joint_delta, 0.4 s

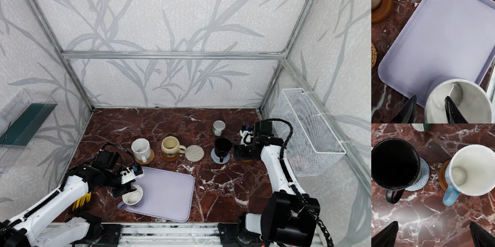R joints -10 76 59 -50 -7 -17, 299 -337 153, 40 6 -92, 14 -99 -1, 93. L joints -20 59 34 -45 24 46, 174 166 98, 15 -49 -86, -94 -33 2, 39. Camera -124 -62 877, 64 0 -77, 0 -100 0

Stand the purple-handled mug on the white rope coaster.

R500500500500502501501 L497533445598495499461
